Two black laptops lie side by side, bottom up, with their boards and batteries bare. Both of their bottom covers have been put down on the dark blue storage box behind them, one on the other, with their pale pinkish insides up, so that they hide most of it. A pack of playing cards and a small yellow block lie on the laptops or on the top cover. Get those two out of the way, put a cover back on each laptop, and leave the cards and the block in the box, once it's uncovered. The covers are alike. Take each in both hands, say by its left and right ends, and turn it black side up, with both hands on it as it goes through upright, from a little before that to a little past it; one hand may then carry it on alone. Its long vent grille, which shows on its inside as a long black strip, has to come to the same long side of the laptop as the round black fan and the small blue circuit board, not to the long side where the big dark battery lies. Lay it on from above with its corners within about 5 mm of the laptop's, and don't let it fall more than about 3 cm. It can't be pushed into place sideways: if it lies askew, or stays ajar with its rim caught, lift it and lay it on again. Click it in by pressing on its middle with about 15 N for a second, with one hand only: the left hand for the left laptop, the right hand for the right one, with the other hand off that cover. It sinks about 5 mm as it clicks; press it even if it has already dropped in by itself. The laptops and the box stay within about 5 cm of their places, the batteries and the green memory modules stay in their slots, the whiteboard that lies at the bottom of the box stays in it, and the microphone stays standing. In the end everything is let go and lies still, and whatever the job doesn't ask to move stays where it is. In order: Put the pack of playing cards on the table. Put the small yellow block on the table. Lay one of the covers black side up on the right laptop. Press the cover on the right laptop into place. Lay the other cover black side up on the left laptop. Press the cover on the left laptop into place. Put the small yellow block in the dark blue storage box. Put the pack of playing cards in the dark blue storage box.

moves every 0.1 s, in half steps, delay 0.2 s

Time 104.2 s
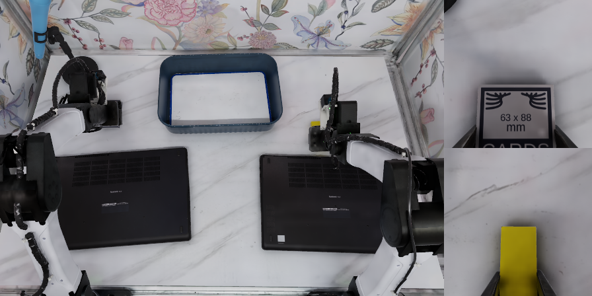C564 R571715358499586550600498504028 L416710376499585553600500501063

R465330526506496500490 L553322515510508500490
R445342529502492500490 L587330518510514500490
R408402536496484498490 L630386512506524500490
R386452543492478498490 L652440505500530500490
R373500550488476497490 L660476504496532500490
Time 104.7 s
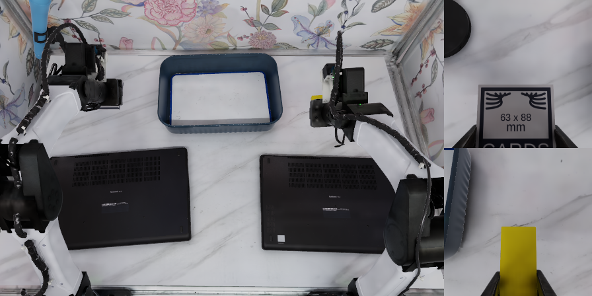C564 R562685367496582556600499509028 L427685381503583556600500495063

R373524556486474495490 L658494512496532502490
R375516560490476496490 L655500520498530502490
R375496568496474498490 L655496522498530500490
R385514563498476498490 L647506521500530500490
R399544551496478498490 L637522519502528500490
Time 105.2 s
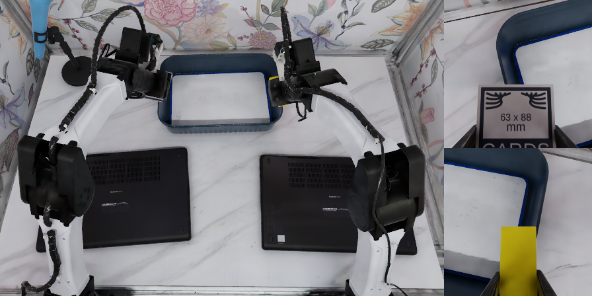C564 R534687382487585552596498527029 L461684384515585551596500471063

R437588523492484498490 L594562507500520500490
R466612508492490498490 L558592503498512500490
R484600501496494498490 L528592505502506498490
R487580511 L515582515506502496490
R485558519506498502490 L513558521510502494490
